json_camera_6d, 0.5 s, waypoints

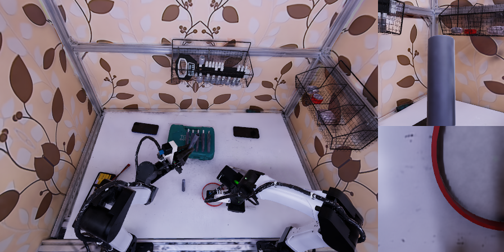R 177 333 847, -9 61 79, 11 -78 62, 8. L 2 87 775, 82 -56 15, 55 66 -52, 13. Camera 909, 3 -63 -77
{"right": {"position": [0.177, 0.333, 0.847], "rotation": [-0.989, -0.145, -0.004, 0.111, -0.780, 0.616], "gripper": 0.008}, "left": {"position": [0.002, 0.087, 0.775], "rotation": [-0.191, -0.508, -0.840, 0.545, 0.657, -0.521], "gripper": 0.013}}

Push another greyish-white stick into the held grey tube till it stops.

{"right": {"position": [0.136, 0.219, 0.772], "rotation": [-0.755, -0.606, -0.249, 0.386, -0.719, 0.578], "gripper": 0.000}, "left": {"position": [0.002, 0.088, 0.775], "rotation": [-0.190, -0.509, -0.840, 0.545, 0.656, -0.521], "gripper": 0.000}}
